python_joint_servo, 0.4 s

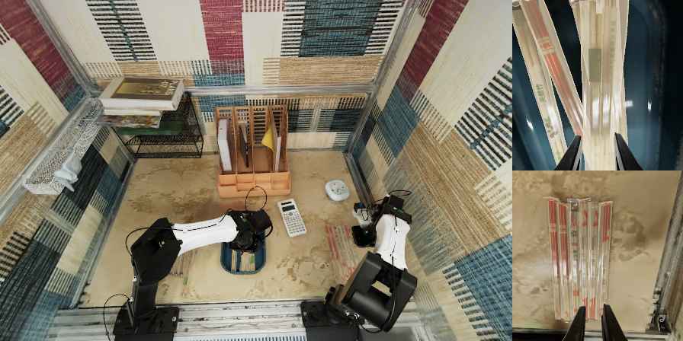R joints -36 76 55 -61 -7 -38, 205 -430 107, 16 3 -99, 4 -100 -2, 18. L joints -59 115 82 -51 -7 -50, 228 -22 35, 14 -2 -99, -14 -99 0, 29. Camera -112 -59 915, 63 -1 -77, -3 -100 -1
right.servo_j([-0.634, 1.335, 0.963, -1.071, -0.124, -0.666])
right.gripper.move(0.018)
left.servo_j([-1.025, 2.013, 1.437, -0.885, -0.131, -0.871])
left.gripper.move(0.029)

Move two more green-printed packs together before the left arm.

right.servo_j([-0.472, 1.266, 0.987, -1.142, -0.086, -0.475])
left.servo_j([-1.025, 2.015, 1.446, -0.884, -0.148, -0.869])
left.gripper.move(0.028)
